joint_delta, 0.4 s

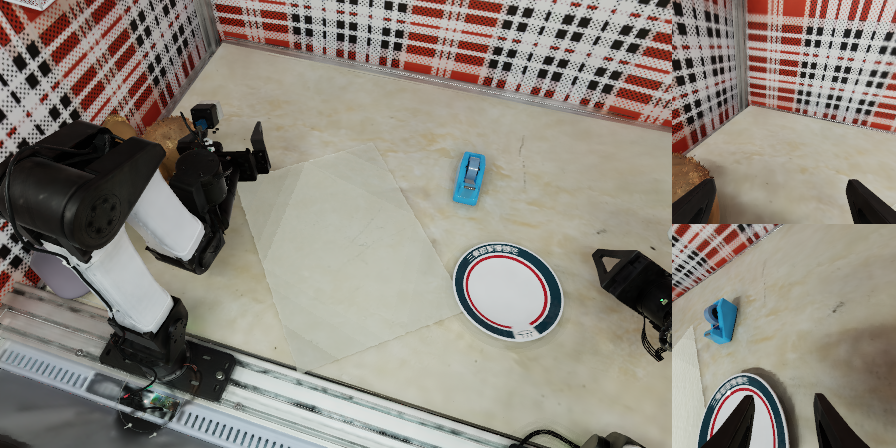R joints -18 69 23 3 -36 10, 314 -307 93, 76 36 -55, 3 -85 -52, 44. L joints -4 92 10 80 -18 -5, 361 333 139, 97 26 -4, 26 -96 8, 93. Camera -125 -3 708, 52 16 -84, 29 -96 0

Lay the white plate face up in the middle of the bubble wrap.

R367680627057240219489
